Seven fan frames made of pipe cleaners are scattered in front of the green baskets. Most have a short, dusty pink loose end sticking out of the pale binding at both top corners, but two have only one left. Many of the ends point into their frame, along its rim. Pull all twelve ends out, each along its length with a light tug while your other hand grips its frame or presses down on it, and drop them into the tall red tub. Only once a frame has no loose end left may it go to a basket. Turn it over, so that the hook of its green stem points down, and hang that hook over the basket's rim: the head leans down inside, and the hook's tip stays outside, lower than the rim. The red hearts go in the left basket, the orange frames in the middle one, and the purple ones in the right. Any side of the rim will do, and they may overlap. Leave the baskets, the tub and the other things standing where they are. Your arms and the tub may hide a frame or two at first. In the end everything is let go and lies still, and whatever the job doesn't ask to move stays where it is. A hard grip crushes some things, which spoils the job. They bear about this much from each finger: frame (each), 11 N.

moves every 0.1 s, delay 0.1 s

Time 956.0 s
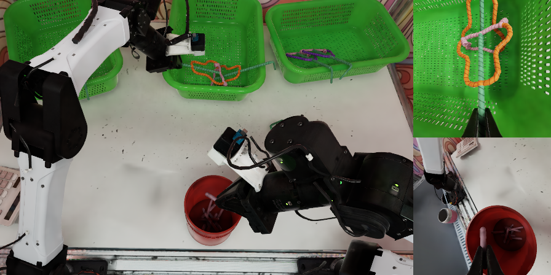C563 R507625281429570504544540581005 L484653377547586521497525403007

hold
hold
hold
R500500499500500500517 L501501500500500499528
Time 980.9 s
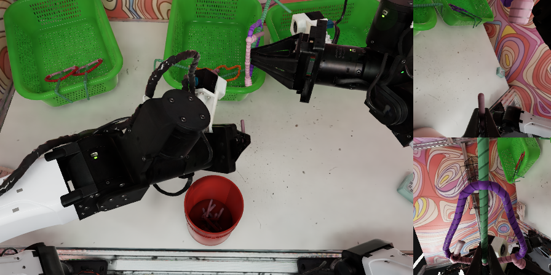C563 R517585328405515526511598486007 L520611302578546542562432461005

R496507503527497496500 L485509482503500506500
R496508503527497496500 L489511486505499507500
R495505502529497496500 L491513488506499509500
R495505502529497496500 L492513488507499509500
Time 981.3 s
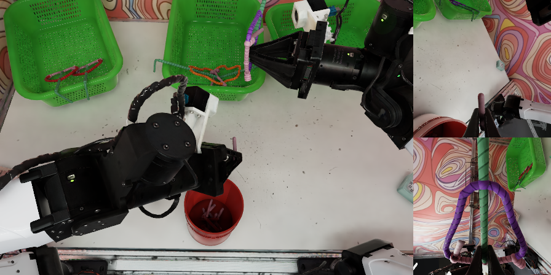C563 R516585328404512527515598511007 L516612294578547541562434458005

R494507502529497496500 L492511488508499509500
R495507502529497496500 L490510489508499509500
R495507501529497496500 L489509490509499509500
R495507501529497496500 L488509491509499509500
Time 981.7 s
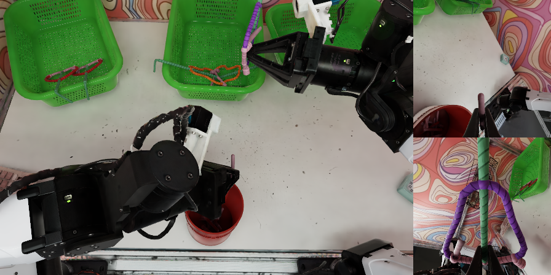C563 R515585328404508527518591537007 L515615288576550541565441453005

R494508501529498495500 L488510491509499509500
R494509501528498495500 L488510492510499509500
R494510501528498496500 L488510492510499509500
R495511501528499496500 L488509493510499509500
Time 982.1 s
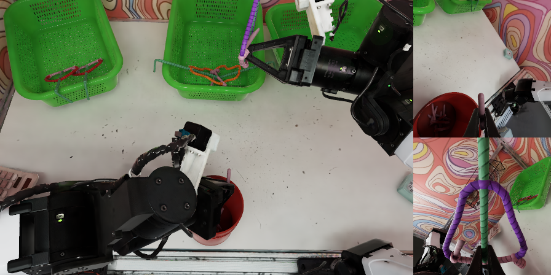C563 R515584328404504526520576561007 L513617283574552543567448447005

R495511501527499496500 L487509494510498509500
R495509501520499497500 L489507499508498507500
R496508501519500497500 L490509501507497506500
R496510501518500497500 L491509503507497505500
